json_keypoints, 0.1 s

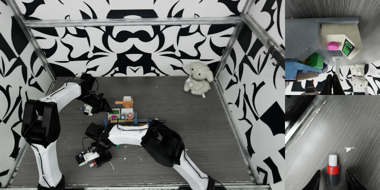R 154 175 22, -24 42 -87, 85 53 3, 42. L 392 123 110, -1 -63 -77, 100 -2 0, 0. Camera -130 -47 861, 64 -1 -77, -1 -100 0
{"right": {"points": [183.0, 124.0, 126.7, 127.8, 158.3, 21.1, 180.6, 191.5, 22.7]}, "left": {"points": [393.4, 199.5, 202.7, 401.9, 123.3, 109.9, 381.9, 123.6, 110.0]}}

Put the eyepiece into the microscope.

{"right": {"points": [183.1, 123.7, 125.9, 129.5, 158.9, 20.3, 179.4, 190.1, 21.8]}}
